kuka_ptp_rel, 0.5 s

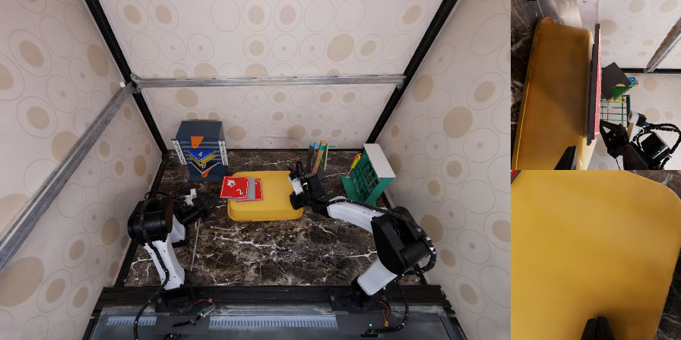R joints 27 95 53 -5 1 0, 385 -112 84, 61 30 -74, 44 -90 0, 0. L joints 12 113 23 83 60 -83, 363 230 91, 65 -75 -7, 5 -5 100, 37. Camera -123 54 879, 64 0 -77, -1 -100 -1

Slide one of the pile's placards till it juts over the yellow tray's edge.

L: PTP_REL {A1 -0.08, A2 0.29, A3 0.09, A4 0.27, A5 -0.08, A6 -0.05}
L: GRIP(38.3)
